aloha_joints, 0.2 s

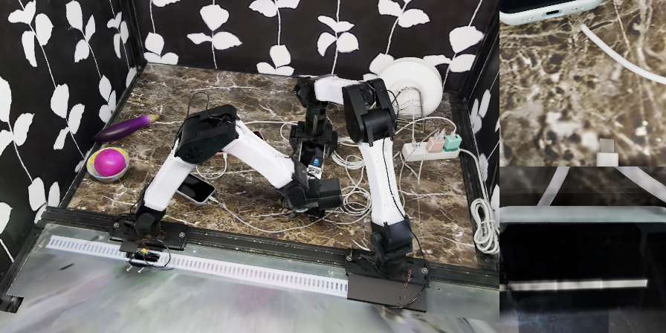R joints 31 128 98 -60 1 30, 364 -91 18, 0 -1 -100, 1 -100 1, 90. L joints -81 121 76 -31 -40 -63, 172 -92 26, 66 -9 -75, -20 -98 -7, 71. Camera -642 -85 1025, 67 12 -74, 17 -98 -1
[-1.407, 2.109, 1.324, -0.537, -0.701, -1.092, 0.78, 0.536, 2.228, 1.706, -1.049, 0.010, 0.522, 0.99]

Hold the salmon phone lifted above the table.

[-1.306, 1.949, 1.447, -0.884, -0.483, -1.208, 1.00, 0.535, 2.011, 1.579, -0.949, 0.053, 0.420, 1.00]
